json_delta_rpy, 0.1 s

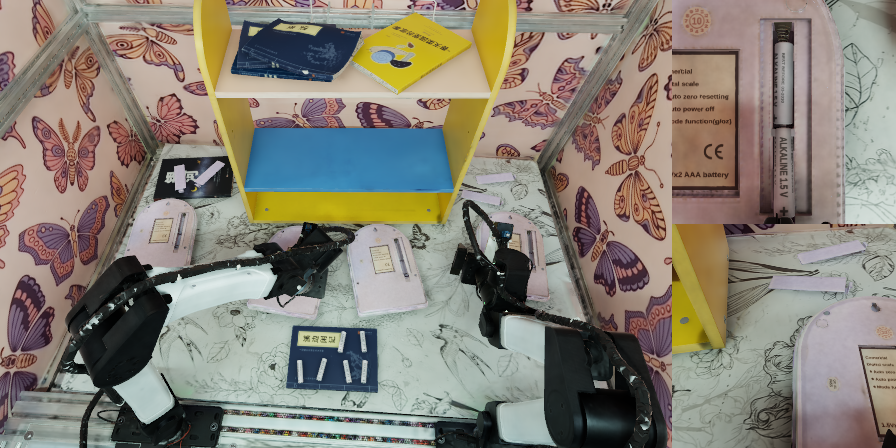R 373 -320 86, 90 -8 -43, -10 -99 -3, 94. L 295 65 59, 45 -4 -89, -11 -99 -1, 3. Camera -98 -27 848, 57 4 -82, 6 -100 -1

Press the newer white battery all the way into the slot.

{"left": {"position": {"x": -0.3, "y": -0.1, "z": -2.3}, "rotation": {"roll": 0.0, "pitch": 0.1, "yaw": 0.1}, "grip": 0.03}}
